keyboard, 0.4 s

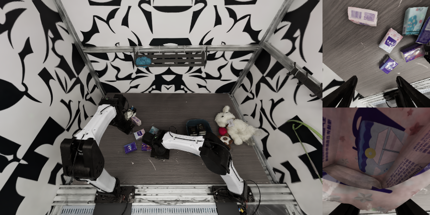R -7 788 251, -1 100 0, 99 1 -13, 54. L -219 662 367, 1 100 6, 86 2 -51, 80. Camera 801, 0 78 63, 100 0 0

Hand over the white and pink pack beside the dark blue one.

R> r12 x8 L> d38 f11 w16 k1 e11 j1
